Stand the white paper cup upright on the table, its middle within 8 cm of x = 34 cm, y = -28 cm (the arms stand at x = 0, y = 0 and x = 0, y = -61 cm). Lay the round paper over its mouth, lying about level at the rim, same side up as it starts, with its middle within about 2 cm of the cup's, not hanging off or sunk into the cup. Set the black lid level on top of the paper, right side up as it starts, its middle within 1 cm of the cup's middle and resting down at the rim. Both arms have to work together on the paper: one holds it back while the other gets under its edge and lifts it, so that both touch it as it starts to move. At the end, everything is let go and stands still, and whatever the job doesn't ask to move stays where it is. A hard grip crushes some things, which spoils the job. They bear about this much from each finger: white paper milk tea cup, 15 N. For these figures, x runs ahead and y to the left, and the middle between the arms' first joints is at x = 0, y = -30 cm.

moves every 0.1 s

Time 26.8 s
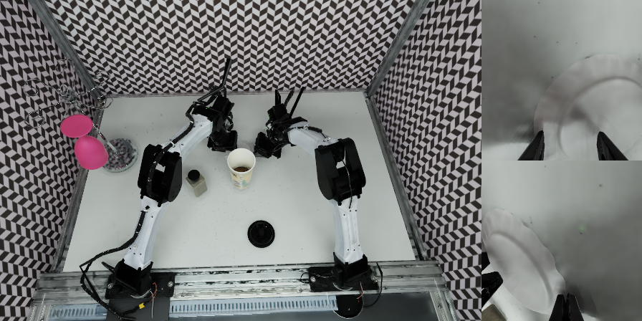C561 R512735386446584509583554486000 L491728390531595506594471480042

R499502499 L514496498
R499502499 L514493497500501497500
R499502499 L514489497500502496500
R499502499 L514486497500502496500
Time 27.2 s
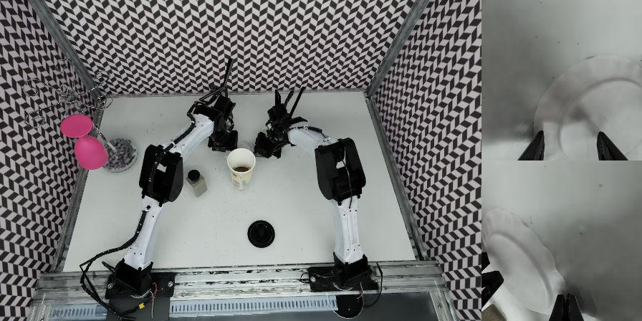C561 R512735386446584509583554486000 L492728390529596506594473481042

R499502499 L515482497505502495500
R499502499 L515479496510502494500
R499502499 L512478496514502493500
R499502499 L512475496517502492500
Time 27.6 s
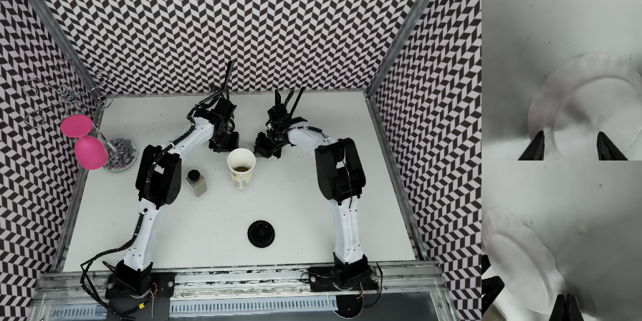C561 R512735386446584509583554486000 L493727389530594513594473478042

R499502499 L512473497518501489500
R499502499 L511472500518500487500
R499502499 L510471503516497481500
R499502499 L509469506513495476500
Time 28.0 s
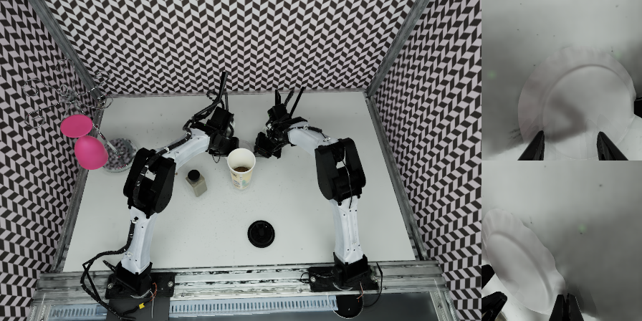C561 R512735386446584509583554486000 L494726387536590524592470475042

R499502499 L509468507510494472500
R499502499 L508467508507493469500
R499502499 L508466509505492468500
R499502499 L508466508504493467500
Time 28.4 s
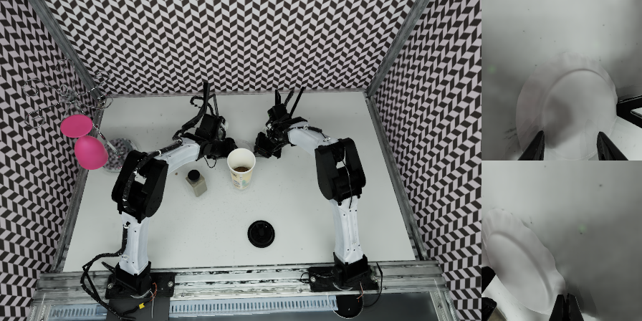C561 R512735386446584509583554486000 L493724387551579532586452482042

R499502499 L508466508504493467500
R499502499 L508466507505493467500
R499502499 L510466506505496474500
R499502499 L513467504506499481500
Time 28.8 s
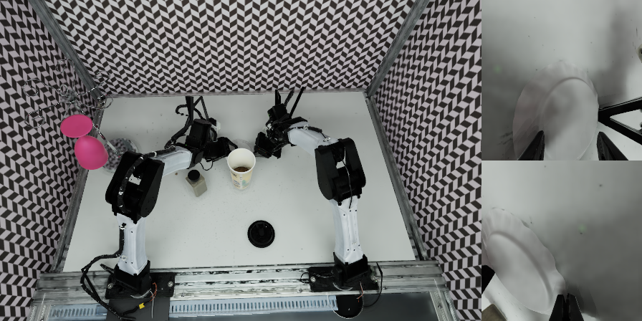C561 R512735386446584509583555486000 L493721389567563539571430491042

R499502499 L515467502506501487500
R499502499 L514471501506501491500
R501502500 L506476503505500494500
R503502500 L499478505505499496500
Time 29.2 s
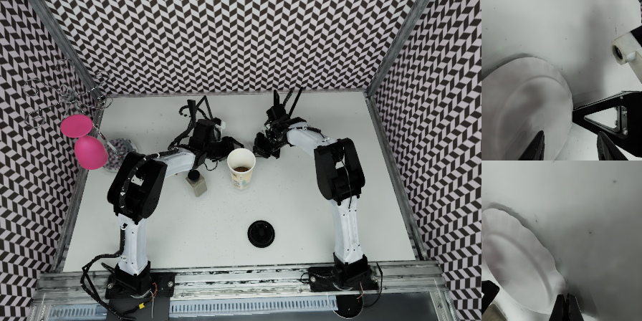C561 R511735386446584509582555487000 L498718387572558537566425489042

R503502500 L496480507505499497500
R503502500 L495480507506499498500
R503502500 L495480507506499498500
R503502500 L495480507506499498500
R503502500 L496481506506499498500
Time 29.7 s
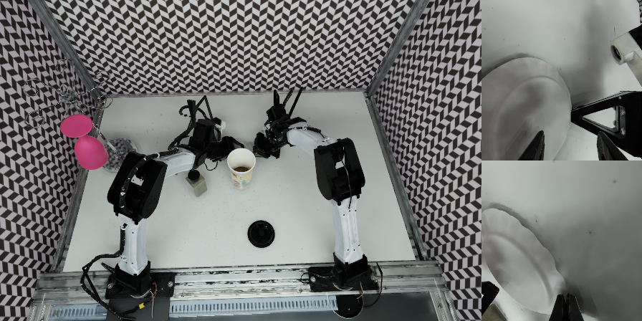C561 R511735386446584509582555487000 L498718387573558538565425489042

R503502500 L497482505505499498500
R503502500 L497484504504499498500
R503502500 L497490503503499499500
R503502500 L497498502
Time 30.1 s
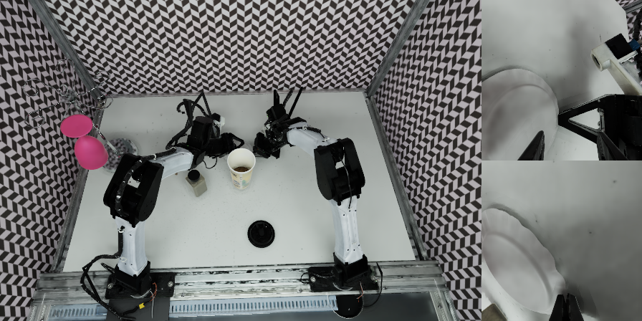C561 R511735386446584509582555487000 L498712389574554541564424485042

R503502500 L497504500
R503502500 L498505500
R503502500 L499504500
R503502500 L500503500
R503501500 L500503500
R503502500 L500503500
R503502500 L500503500
R503502500 L500503500
R503502500 L500503500
R503502500 L500503500
R503502500 L500503500
R503502500 L500503500
R503502500 L500502500
R503502500 L500503500
R503502500 L500502500
R503502500 L490506502497503504500
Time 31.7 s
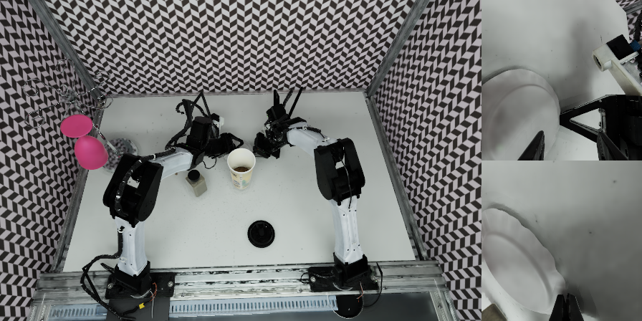C561 R511735386446584509582555487000 L498713389573554541564424485042

R503502500 L480510504495506508500
R503502500 L471513506493508510500
R503502500 L469515505493510511500
R503502500 L480515497493509508500
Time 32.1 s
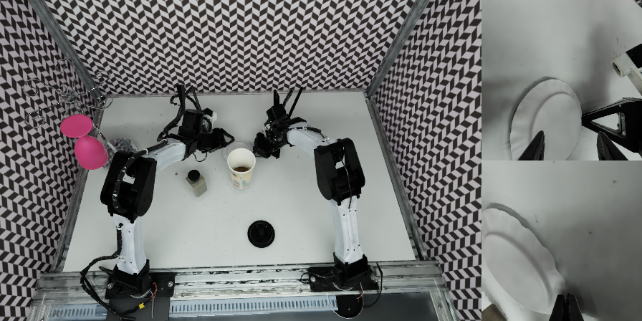C561 R511735386446584509582555487000 L488714393569562537570430485042

R503502500 L485518492492510508500
R503502500 L489518491491510507500
R503502500 L489515494492509506500
R503502500 L489515495494506503500
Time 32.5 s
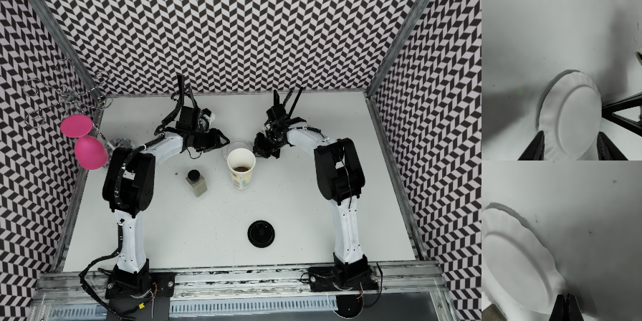C561 R511735386446584509582555487000 L484718393567569529574435483042

R503502500 L493514493495504501500
R503502500 L498514494496503500500
R503502500 L500514494496503499500
R503502500 L500512494496502499500
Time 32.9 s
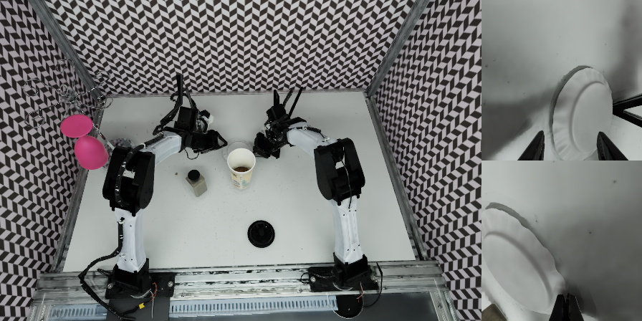C561 R511735386446584509582555487000 L483721393566570527575436482042

R503502500 L500512495496502499500
R503502500 L500513495497501499500
R503502500 L501513495497501499500
R503502500 L501511496497501499500
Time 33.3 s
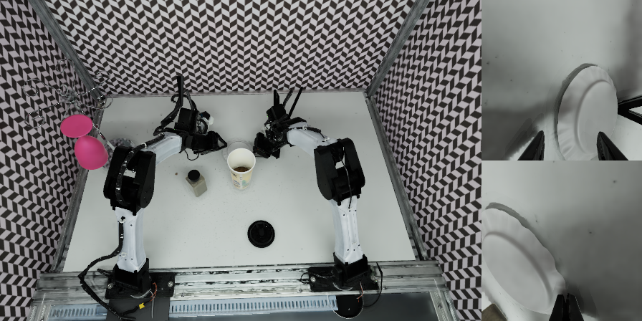C561 R511735386446584509582555487000 L483723392566570526575436483042

R503502500 L501509496497501499500
R503502500 L501507497498501498500
R503502500 L501507497498501498500
R503502500 L501507496498501498500
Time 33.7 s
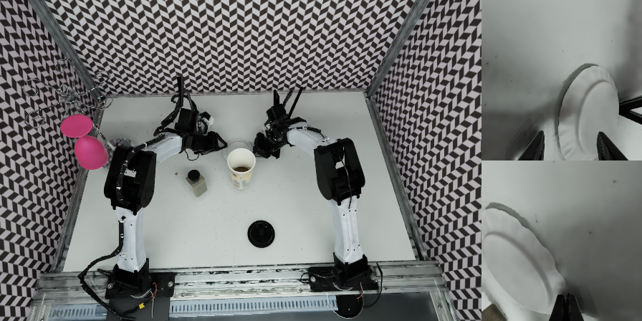C561 R511735386446584509582555487000 L483723392566570526575436482042

R503502500 L500507496497501499500
R503502500 L500505497
R503502500 L500502498
R503502500 L500501498
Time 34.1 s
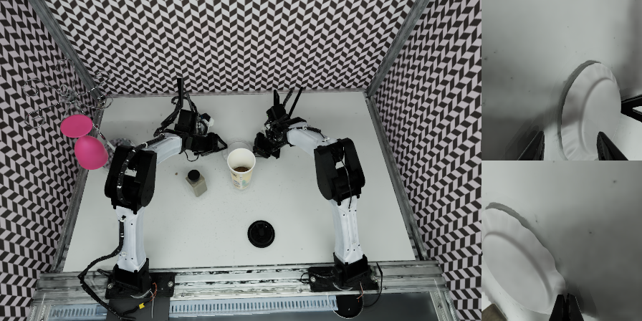C561 R511735386446584509582555487000 L483724392568570525574435483042

R503502500 L500502499
R503502500 L500502499
R503502500 L500502499
R503502500
R503502500
R503502500
R503502500
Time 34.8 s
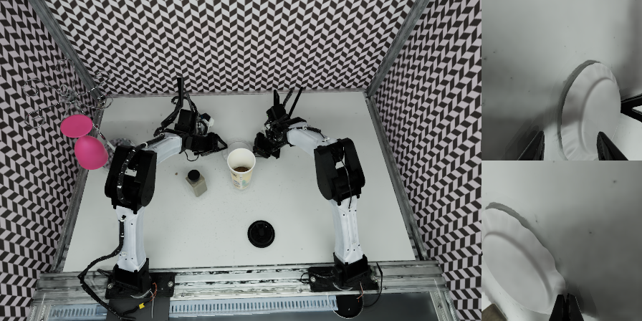C561 R511735386446584509582555487000 L483724392568570524574434483042

R503502500
R503502500
R503502500
R503502500
R503502500 L501503499
R503502500 L503504498
R503502500 L504506498
R503502500 L505507498
R503502500 L503507499
R503502500 L503507499
R503502500 L503507499
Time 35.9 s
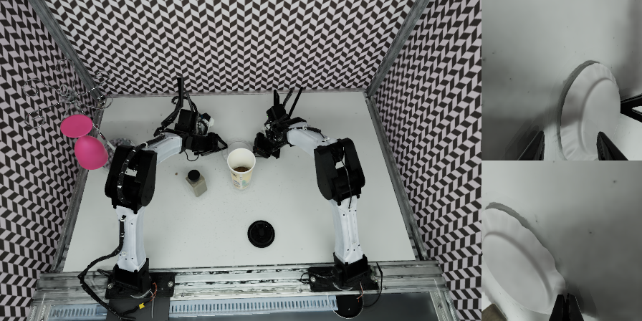C561 R511735386446584509582555487000 L483724392568569524573434483042

R503502500 L502507499
R503502500 L502507499
R503502500 L502507499
R503502500 L502507499
R503502500 L502507499
R503502500 L507505496
R503502500 L512504493
R503502500 L514504493
R503502500 L515504493
R503502500 L513504493
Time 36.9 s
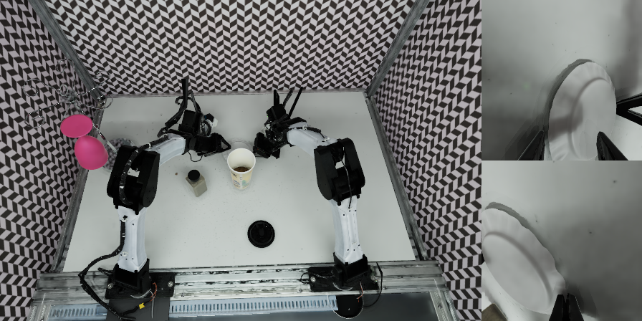C561 R511735386446584509582555487000 L486724391568569524573435482042

R503502500 L511504494
R503502500 L510502495
R503501500 L510500495
R503502500 L509497495
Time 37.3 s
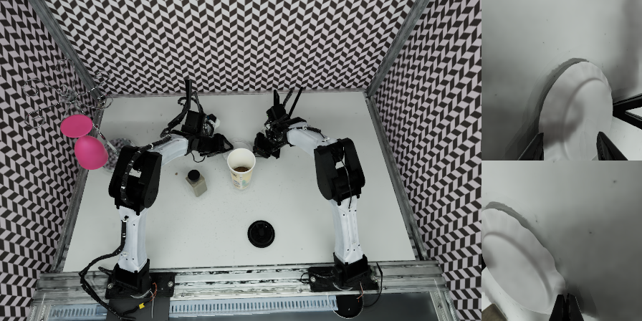C561 R511735386446584509582555487000 L488724391568570524574435482042

R503502500 L509494495
R503502500 L509490496501498499500
R503502500 L509485496502497498500
R503502500 L509482496503496496500
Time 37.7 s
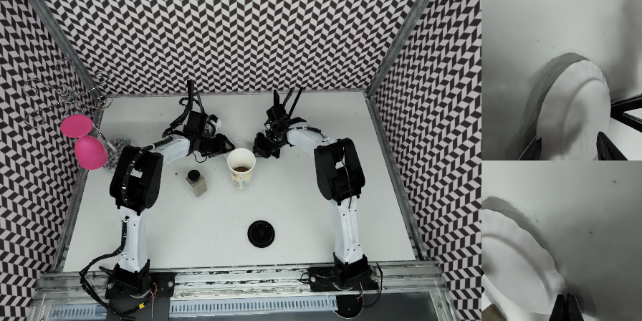C561 R511735386446584509582555487000 L490724390568570524574434484042

R503502500 L508478496505494494500
R503502500 L509474496507493492500
R503502500 L510471498508492490500
R503502500 L511468501509491488500
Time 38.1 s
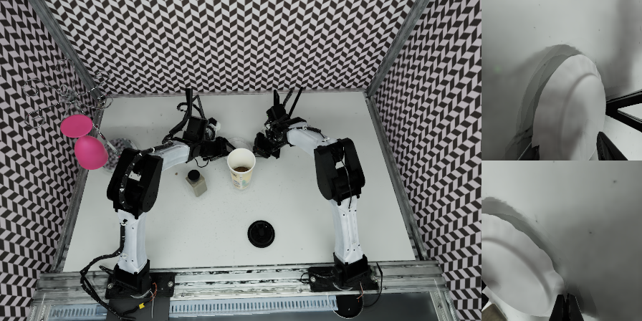C561 R511735386446584509582555487000 L491724388569566529571431487042

R503502500 L512464504511491487500
R503502500 L512463506511492489500
R503502500 L513461507510494491500
R503502500 L511461508510496493500
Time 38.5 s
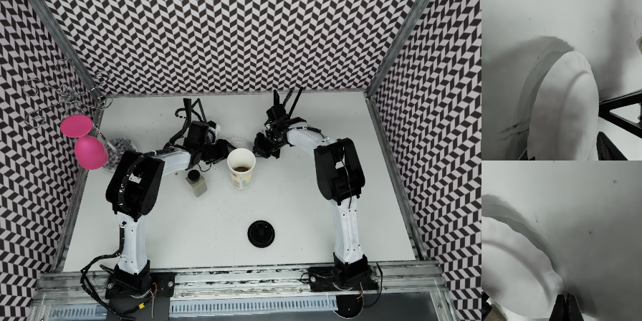C561 R511735386446584509582555487000 L493724387571562534568427491042

R503502500 L509460508510497494500
R503502500 L506461509510498494500
R503502500 L505462508510498495500
R503502500 L505462508510499495500
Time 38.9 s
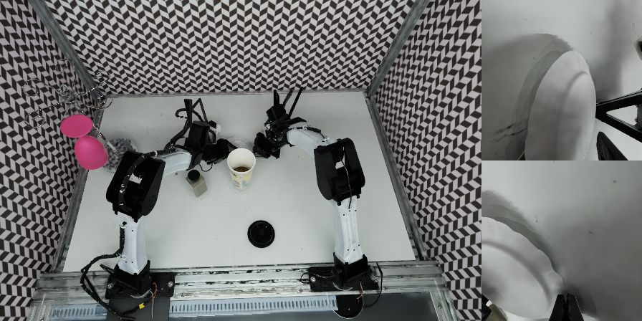C561 R511735386446584509582555487000 L493723387571562535568427492042

R503502500 L505462508510499495500
R503502500 L505462508510499495500
R503502500 L505465507510499495500
R503502500 L504475505507500496500
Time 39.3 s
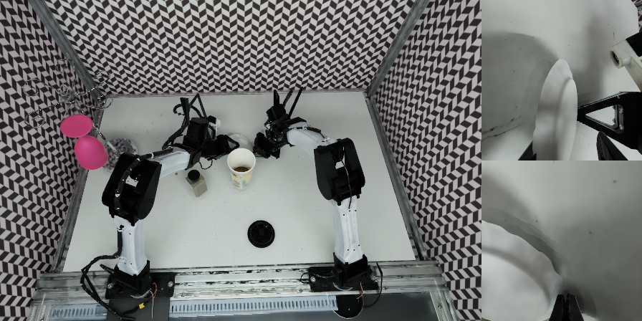C561 R511735386446584509582555487000 L494715388572556540565425487042

R503502500 L502489503504500498500
R503502500
R503502500 L500505499
R503502500 L500505498
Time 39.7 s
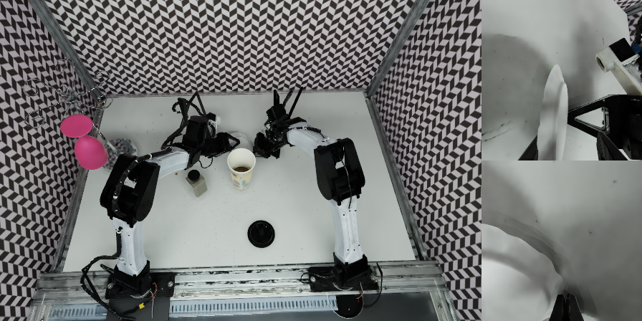C561 R511735386446584509582555487000 L494712389573554541564425485042

R503502500 L500505499
R503502500 L500504499
R503502500 L500504499
R503502500 L500504499
R503502500 L500503500
R503502500 L500503500
R503502500 L500503500
R503502500 L500503500
R503502500 L500502500
R503502500 L500502500
R503502500 L500502500
R503502500 L500502500
R503502500 L500502500
R503502500 L500502500
R503502500 L500501500499500500460
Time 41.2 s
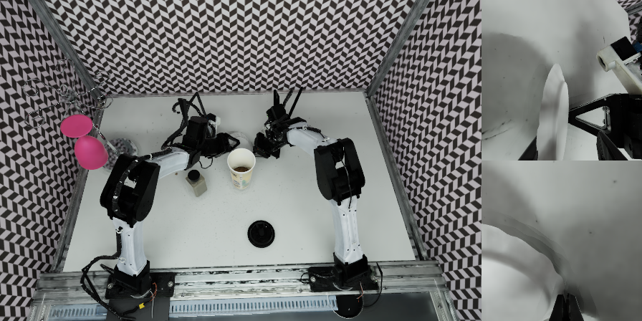C561 R511735386446584509582555487000 L494713389573554541564425486030

R503502500 L500499500499500500460
R503502500 L500496500499500500481
R503502500 L498497500498499502495
R503502500 L497497500498499502495
